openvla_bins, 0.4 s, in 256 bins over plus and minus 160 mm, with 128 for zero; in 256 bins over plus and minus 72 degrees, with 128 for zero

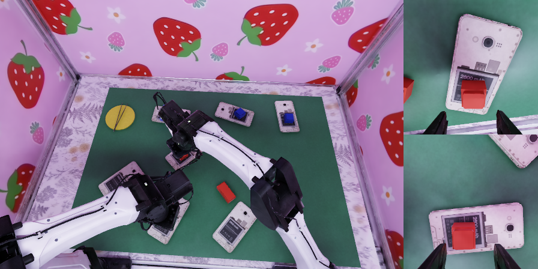R -65 41 815, -18 22 96, 81 -51 27, 52. L -116 246 705, 0 49 87, 96 24 -14, 52. Camera 805, 0 -48 -88

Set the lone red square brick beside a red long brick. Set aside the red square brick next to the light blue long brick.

120 143 147 129 126 127 143 134 141 148 129 131 127 144
